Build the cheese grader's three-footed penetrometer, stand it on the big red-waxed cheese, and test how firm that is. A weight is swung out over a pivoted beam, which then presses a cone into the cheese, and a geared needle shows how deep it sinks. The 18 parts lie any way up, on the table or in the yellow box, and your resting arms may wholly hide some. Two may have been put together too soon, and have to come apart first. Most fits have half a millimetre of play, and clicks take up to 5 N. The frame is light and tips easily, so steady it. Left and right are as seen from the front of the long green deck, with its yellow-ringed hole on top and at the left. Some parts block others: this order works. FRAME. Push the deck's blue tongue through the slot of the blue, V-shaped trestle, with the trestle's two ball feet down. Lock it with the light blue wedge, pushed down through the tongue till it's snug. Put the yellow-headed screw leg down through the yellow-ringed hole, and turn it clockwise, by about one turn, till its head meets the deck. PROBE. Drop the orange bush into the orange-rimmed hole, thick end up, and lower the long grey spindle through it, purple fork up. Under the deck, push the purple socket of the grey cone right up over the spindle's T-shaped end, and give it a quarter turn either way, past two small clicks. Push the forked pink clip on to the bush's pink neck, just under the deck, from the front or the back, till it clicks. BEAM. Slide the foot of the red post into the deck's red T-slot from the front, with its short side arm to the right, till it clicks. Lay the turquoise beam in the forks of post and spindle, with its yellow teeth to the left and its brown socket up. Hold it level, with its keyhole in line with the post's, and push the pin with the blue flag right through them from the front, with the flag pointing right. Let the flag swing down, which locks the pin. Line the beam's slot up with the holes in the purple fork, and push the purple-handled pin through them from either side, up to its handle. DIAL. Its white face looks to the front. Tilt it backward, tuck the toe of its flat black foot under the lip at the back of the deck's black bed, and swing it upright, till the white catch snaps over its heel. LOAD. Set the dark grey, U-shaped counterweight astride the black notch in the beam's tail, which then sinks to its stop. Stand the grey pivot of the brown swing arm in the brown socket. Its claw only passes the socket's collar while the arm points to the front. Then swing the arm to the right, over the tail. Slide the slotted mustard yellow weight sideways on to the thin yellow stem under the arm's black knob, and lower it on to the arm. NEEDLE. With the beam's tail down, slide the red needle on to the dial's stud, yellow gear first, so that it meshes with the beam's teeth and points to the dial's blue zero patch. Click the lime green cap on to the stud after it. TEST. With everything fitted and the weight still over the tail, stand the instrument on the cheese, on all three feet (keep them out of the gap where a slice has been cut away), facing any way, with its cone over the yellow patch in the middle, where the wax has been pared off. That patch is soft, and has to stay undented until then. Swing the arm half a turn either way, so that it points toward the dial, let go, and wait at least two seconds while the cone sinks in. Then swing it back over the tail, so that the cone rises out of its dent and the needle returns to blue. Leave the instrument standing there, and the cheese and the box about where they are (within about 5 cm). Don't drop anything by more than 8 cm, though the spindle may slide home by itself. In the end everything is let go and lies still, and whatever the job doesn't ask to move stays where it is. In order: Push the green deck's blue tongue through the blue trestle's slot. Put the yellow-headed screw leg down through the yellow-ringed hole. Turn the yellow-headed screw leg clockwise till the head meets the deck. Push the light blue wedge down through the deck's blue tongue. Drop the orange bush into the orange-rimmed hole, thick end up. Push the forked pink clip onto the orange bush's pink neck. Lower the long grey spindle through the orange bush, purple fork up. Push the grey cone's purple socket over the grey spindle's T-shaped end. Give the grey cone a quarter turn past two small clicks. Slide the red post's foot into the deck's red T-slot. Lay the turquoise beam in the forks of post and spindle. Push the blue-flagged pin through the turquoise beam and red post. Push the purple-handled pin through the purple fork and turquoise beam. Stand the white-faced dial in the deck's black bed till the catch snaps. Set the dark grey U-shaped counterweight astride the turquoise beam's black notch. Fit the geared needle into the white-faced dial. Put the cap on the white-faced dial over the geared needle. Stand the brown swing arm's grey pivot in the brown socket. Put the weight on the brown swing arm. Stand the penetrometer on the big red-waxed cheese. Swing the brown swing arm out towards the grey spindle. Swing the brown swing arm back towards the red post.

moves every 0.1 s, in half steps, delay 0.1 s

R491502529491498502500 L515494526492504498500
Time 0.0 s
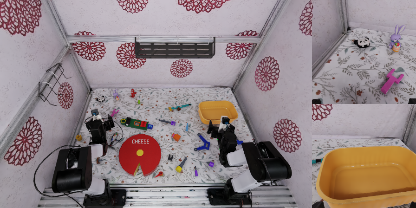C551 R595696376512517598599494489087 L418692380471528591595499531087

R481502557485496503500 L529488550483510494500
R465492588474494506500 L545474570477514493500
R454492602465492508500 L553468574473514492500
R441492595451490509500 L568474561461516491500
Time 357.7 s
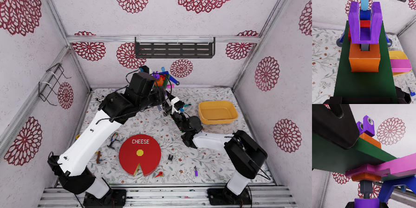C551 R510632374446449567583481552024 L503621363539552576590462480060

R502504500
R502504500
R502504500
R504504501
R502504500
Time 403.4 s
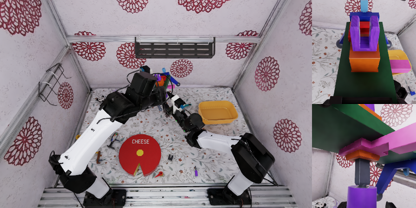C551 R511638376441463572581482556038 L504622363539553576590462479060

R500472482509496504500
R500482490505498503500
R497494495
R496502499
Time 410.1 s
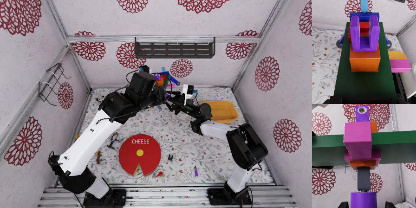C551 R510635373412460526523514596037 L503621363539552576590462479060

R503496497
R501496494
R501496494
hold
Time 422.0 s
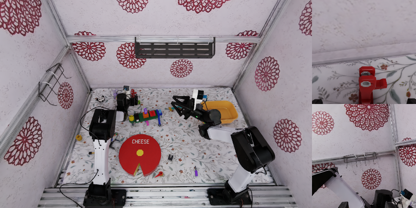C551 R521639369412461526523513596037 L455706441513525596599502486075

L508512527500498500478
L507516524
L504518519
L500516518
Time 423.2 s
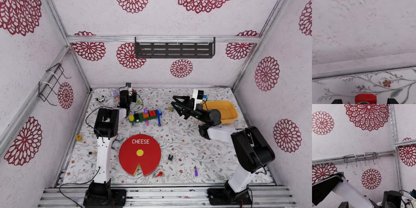C551 R521639369412461526523513596037 L457707451512522597599502487045

L500518500492500500500
L500516498494500501500
L500514498494500501500
L500514498
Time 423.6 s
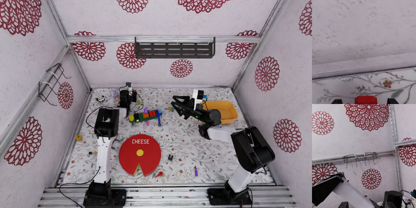C551 R521639369412461526523513596037 L457708452512523597599502487045

L500512498
L500508500
L500504500
hold
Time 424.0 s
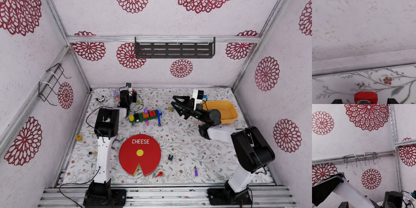C551 R521639369412461526523513596037 L457709452512525596599502487045

L500500500500500500464
L500500500500500500464
L498500500500500500481
L498500500500500500488
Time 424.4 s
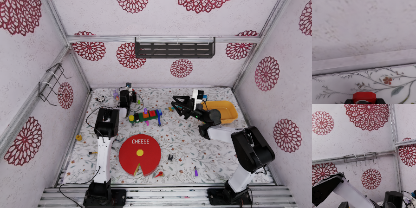C551 R521639369412461526523513596037 L457709452512525596599502487022

L500500500500500500488
L500500500500500500488
L498488500
L498478500
L498466500
L499452498
L501426480500502500490
L503400462500506500490
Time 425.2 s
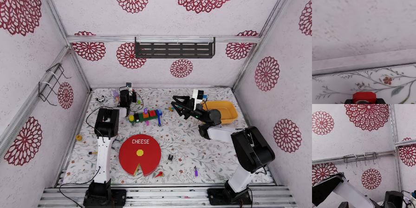C551 R521639369412461526523513596037 L457709452512527596599502487022

L516372432504514501490
L530348415508520500490
L555352396510530500490
L576366386510538500490
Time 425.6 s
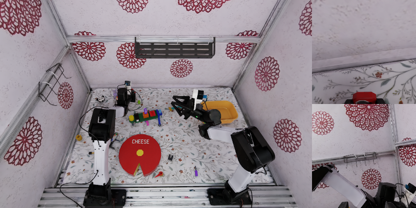C551 R521639369412461526523513596037 L458697442516530594599501483022

L596398377506546501490
L606420373503550503490
L610440371503552503490
L612448370503554503490
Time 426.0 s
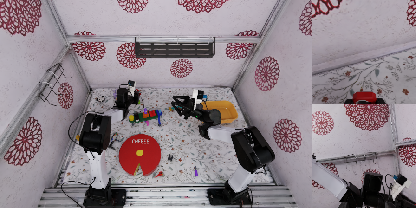C551 R521639369412461526523513596037 L472684424535529589593500464022

L614456370506554501490
L616462371506554501490
L618470373506554499490
L619476376506556499490
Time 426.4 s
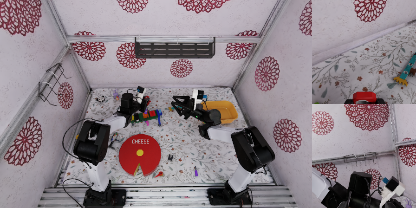C551 R521639369412461526523513596037 L490681406556530577581500441022

L619488378507556497490
L618494380509556498490
L619506384509554496490
L619508392512554494490
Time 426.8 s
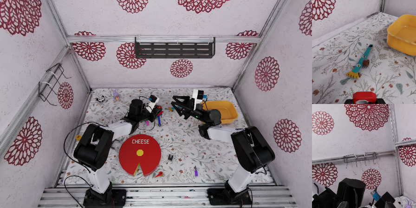C551 R521639369412461526523513596037 L510684388575532559562498422022

L618524406514552493490
L615550420512548494490
L597576443507540496490
L582574464510534494490
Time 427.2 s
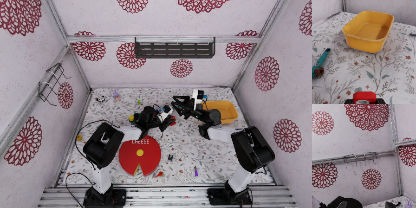C551 R521639369412461526523513596037 L529692374587531538541498409022

L562554490512526491490
L550532507517520488490
L531510509518514486490
L520500503517510488490
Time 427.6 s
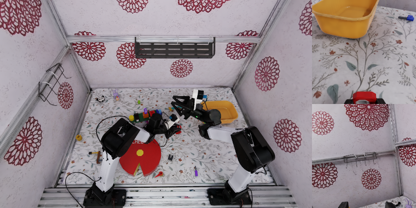C551 R521639369412461526523513596037 L538709372591532528531495405022

L511498496514508491490
L507508496512506494490
L506508493509506496490
L504508493505504497490
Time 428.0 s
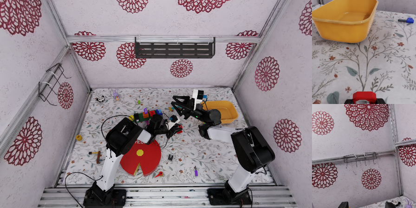C551 R521639369412461526523513596037 L540710373592527528529499404022

L502506490
L500506490
L500506490
L500508490
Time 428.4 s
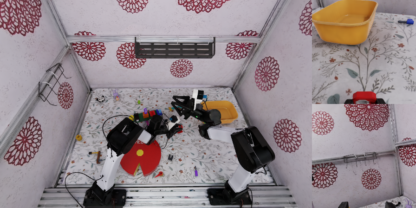C551 R521639369412461526523513596037 L540710373593525528529501404022

L500508490
L500506492
L498506491
L497506493
L497506493
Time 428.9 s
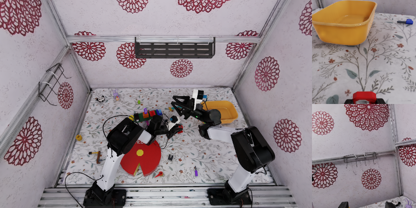C551 R521639369412461526523513596037 L540710373593525528528501404022

L497506495
L497506495
L499506498
L499506498
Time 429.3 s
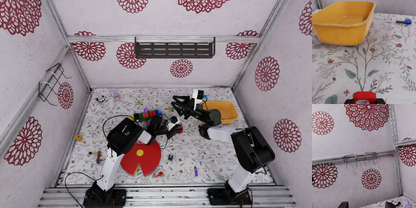C551 R521639369412461526523513596037 L540710373593524527527502404022

L499506498
L498506500
L499506498
L499506498
L498506500
L498506500
L498506500
L499506498
L499506498
L499506498
L500504500500500502516
L500502500500500500516
L501500502500500498513
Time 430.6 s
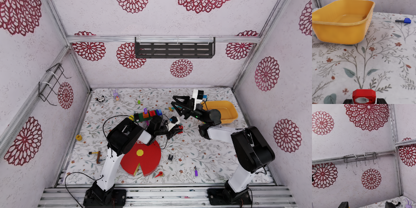C551 R521639369412461526523513596037 L540711372593525526527500404030

L503492507
L503490507505498497500
L503492507505498497500
L503490507505498497500
L503490507505498497500
L503492507505498497500
L503492507505498497500
L503492507
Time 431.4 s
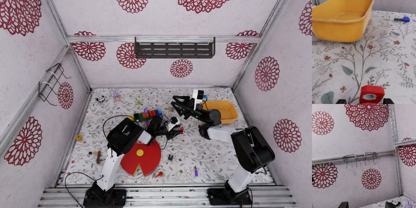C551 R521639369412461526523513596037 L540711372593526526526500404037

L501492506
L501492506
L501492506
L501492504
L501492504
L501492504
L501492504
L501494502
L501494502
L501494502
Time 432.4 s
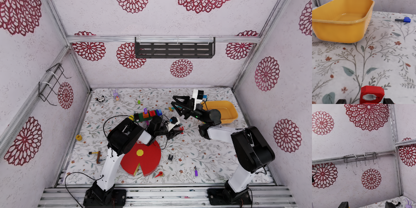C551 R521639369412461526523513596037 L540711372593525526527501404037

L501494502
L502494500
L501494502
L501494502
L502494500
L502494500
L492498498
R500502502 L483500494
L465494490
L453492481
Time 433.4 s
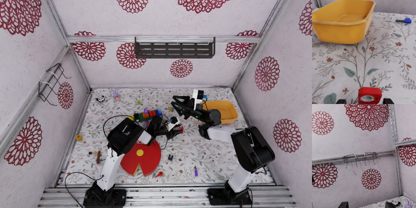C551 R521639369412461526523513596037 L540711372593524527527501404037

L443484479
L437478481
R508526500482510496500 L442450485501498502500
R517554498465518492500 L446430483503496507500
